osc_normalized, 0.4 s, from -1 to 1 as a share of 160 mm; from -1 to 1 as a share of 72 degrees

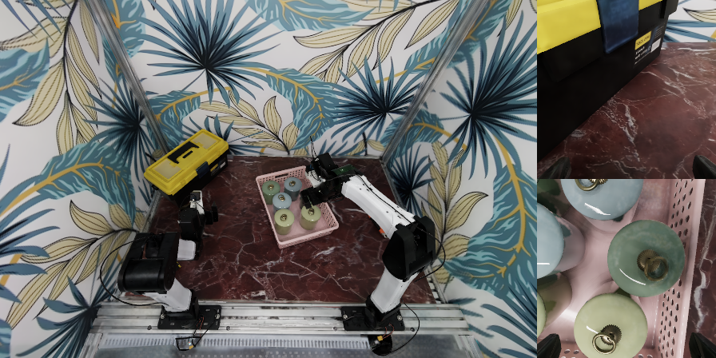R 379 -133 150, 30 11 -95, 38 -93 1, 89. L 391 319 80, 94 6 -34, 6 -100 -3, 89. Camera -97 59 880, 62 -1 -79, 0 -100 2

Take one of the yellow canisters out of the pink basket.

[0.001, -0.007, -0.001, 0.001, 0.000, -0.004, -1.00, 0.000, 0.000, 0.000, 0.000, 0.000, 0.000, -1.00]
